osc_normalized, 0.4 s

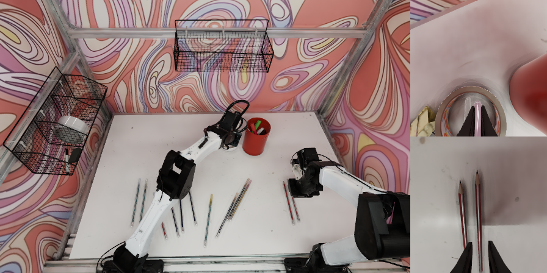R 259 -299 40, 14 -1 -99, 0 -100 1, 18. L 548 -71 49, 58 -31 -75, -48 -88 -1, 8. Camera -117 64 875, 63 -1 -78, -1 -100 0

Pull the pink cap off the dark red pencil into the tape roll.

[0.009, 0.394, 0.142, 0.003, 0.002, -0.002, 0.56, -0.001, 0.002, -0.072, 0.000, 0.000, 0.000, 1.00]
